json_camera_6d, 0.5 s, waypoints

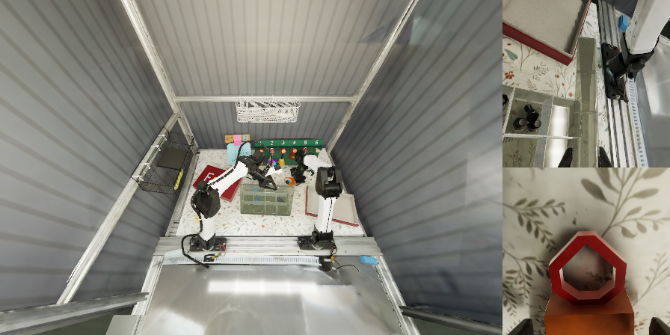R 318 92 1023, -6 63 78, 17 77 -61, 78. L 128 109 772, 77 61 21, -5 38 -92, 16. Camera 897, -2 -61 -79
{"right": {"position": [0.318, 0.092, 1.023], "rotation": [0.984, -0.096, 0.148, 0.167, 0.774, -0.610], "gripper": 0.078}, "left": {"position": [0.128, 0.109, 0.772], "rotation": [0.639, -0.700, -0.319, -0.047, 0.378, -0.924], "gripper": 0.016}}

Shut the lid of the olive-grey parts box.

{"right": {"position": [0.318, 0.092, 1.024], "rotation": [0.984, -0.096, 0.149, 0.168, 0.774, -0.611], "gripper": 0.078}, "left": {"position": [0.129, 0.104, 0.769], "rotation": [0.621, -0.706, -0.341, -0.061, 0.391, -0.919], "gripper": 0.000}}
